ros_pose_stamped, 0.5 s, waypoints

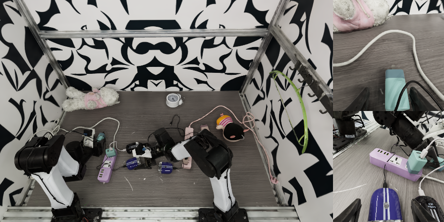R 235 81 60, -20 91 -36, 94 27 18, 74. L 366 296 26, 90 -21 -37, -22 -98 2, 55. Camera -132 -67 891, 63 0 -78, 0 -100 0
right_pose: {position: {x: 0.2348, y: 0.0807, z: 0.0596}, orientation: {x: -0.453, y: -0.688, z: -0.397, w: 0.404}}
right_gripper: {position: 0.0737}
left_pose: {position: {x: 0.3655, y: 0.2956, z: 0.0259}, orientation: {x: 0.824, y: -0.087, z: 0.556, w: 0.068}}
left_gripper: {position: 0.0554}

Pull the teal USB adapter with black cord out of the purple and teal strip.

right_pose: {position: {x: 0.2405, y: 0.0854, z: 0.0351}, orientation: {x: -0.466, y: -0.682, z: -0.343, w: 0.447}}
right_gripper: {position: 0.0684}
left_pose: {position: {x: 0.3163, y: 0.3082, z: 0.0642}, orientation: {x: 0.875, y: -0.095, z: 0.471, w: 0.053}}
left_gripper: {position: 0.0560}
